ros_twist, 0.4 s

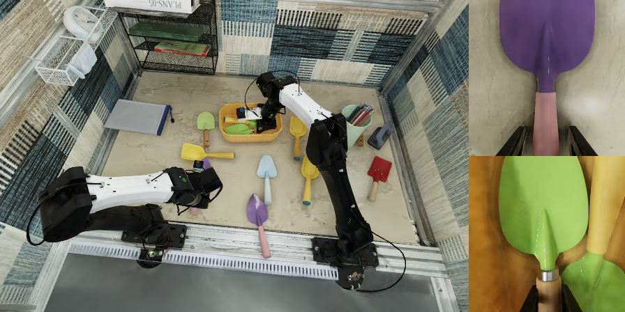R 440 -11 29, 0 26 -96, 99 12 3, 21. L 129 188 16, 30 0 -95, -4 -100 -1, 42. Camera -182 46 845, 51 3 -86, 9 -100 2

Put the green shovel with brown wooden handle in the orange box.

right_twist: {linear: {x: -0.001, y: 0.000, z: 0.001}, angular: {x: 0.00, y: 0.00, z: 0.00}}
right_gripper: {position: 0.000}
left_twist: {linear: {x: 0.000, y: -0.001, z: -0.001}, angular: {x: 0.00, y: 0.01, z: 0.00}}
left_gripper: {position: 0.042}
